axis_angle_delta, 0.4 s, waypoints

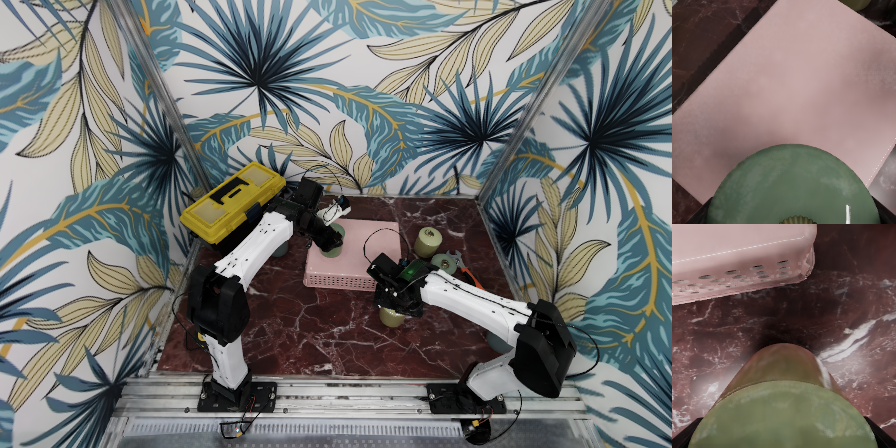R 222 -126 94, 19 -7 -98, -24 -97 2, 80. L 403 62 190, 32 -48 -82, -83 -56 1, 79. Camera -97 59 880, 62 -1 -79, 0 -100 2

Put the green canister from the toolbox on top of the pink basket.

right position: 1.1 0.3 -1.9; rotation: 0.05 -0.81 -0.58 4.8; gripper: 3.9
left position: 1.8 -7.6 -0.3; rotation: -0.20 -0.17 -0.97 15.3; gripper: 3.9
